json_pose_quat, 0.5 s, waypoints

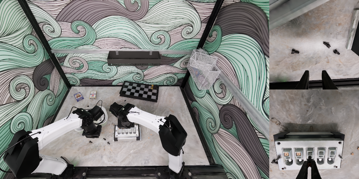R 256 -19 112, 24 1 -97, 3 -100 0, 7. L 191 175 92, -1 -5 -100, -2 -100 5, 23. Camera -123 -65 854, 69 -1 -72, 0 -100 1
{"right": {"position": [0.256, -0.019, 0.112], "rotation": [0.004, -0.993, -0.016, -0.119], "gripper": 0.007}, "left": {"position": [0.191, 0.175, 0.092], "rotation": [0.023, 1.000, -0.008, -0.006], "gripper": 0.023}}

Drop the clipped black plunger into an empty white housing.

{"right": {"position": [0.256, -0.019, 0.113], "rotation": [0.009, -0.993, -0.011, -0.121], "gripper": 0.000}, "left": {"position": [0.191, 0.181, 0.096], "rotation": [0.007, 1.000, -0.002, -0.005]}}
